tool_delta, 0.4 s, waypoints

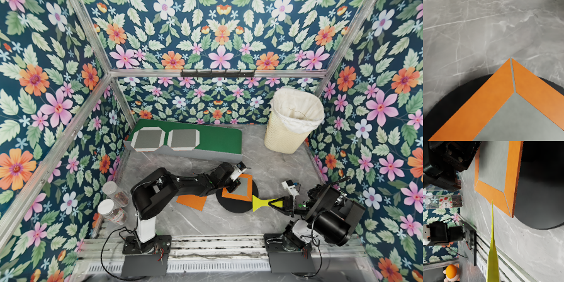R 272 770 278, -89 37 26, 39 92 1, 7. L 144 809 419, 67 61 42, 53 0 -85, 0. Camera 898, 1 77 64, 100 -1 0

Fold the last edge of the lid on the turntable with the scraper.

R531520461499495503493 L526504498500511499500
